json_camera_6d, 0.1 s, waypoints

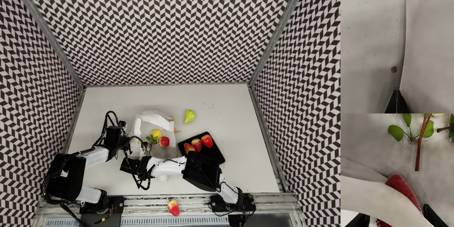R -125 255 964, -7 5 100, 100 -5 7, 68. L -251 144 1039, 13 -9 99, 98 14 -11, 2. Camera 978, -2 -54 -84
{"right": {"position": [-0.125, 0.255, 0.964], "rotation": [-0.053, -0.998, 0.045, 0.996, -0.050, 0.074], "gripper": 0.068}, "left": {"position": [-0.251, 0.144, 1.039], "rotation": [0.131, -0.985, -0.109, 0.983, 0.144, -0.114], "gripper": 0.002}}

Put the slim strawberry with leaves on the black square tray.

{"right": {"position": [-0.122, 0.256, 0.968], "rotation": [-0.053, -0.998, 0.041, 0.997, -0.050, 0.066], "gripper": 0.068}, "left": {"position": [-0.250, 0.143, 1.039], "rotation": [0.133, -0.985, -0.109, 0.983, 0.145, -0.113], "gripper": 0.000}}
